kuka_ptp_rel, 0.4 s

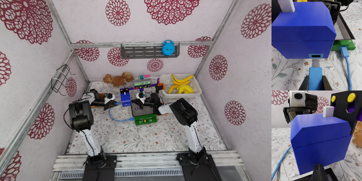R joints 31 129 67 53 -45 -8, 400 86 124, 22 97 -9, 97 -22 6, 0. L joints 12 116 80 -57 63 97, 381 228 122, 14 -89 -44, -99 -13 -6, 20. Camera -121 67 881, 64 -1 -77, -3 -100 -2

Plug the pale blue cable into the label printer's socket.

R: PTP_REL {A1 0.05, A2 -0.01, A3 0.08, A4 -0.07, A5 0.23, A6 0.00}
L: PTP_REL {A1 -0.47, A2 -0.55, A3 -0.76, A4 1.78, A5 -0.52, A6 -2.18}
L: GRIP(0.0)
